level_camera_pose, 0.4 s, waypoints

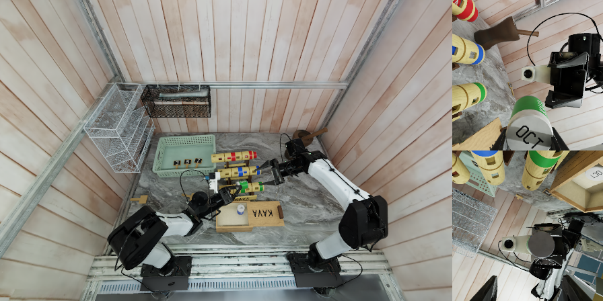R 142 673 409, -89 46 -4, 25 41 -88, 58. L 50 709 373, 85 -1 53, 20 -92 -34, 34. Camera 904, 0 77 63, 100 0 0
R535668352411546496525541412058 L512677343585499553520408466034

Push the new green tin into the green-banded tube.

L513670344582488556513409461023
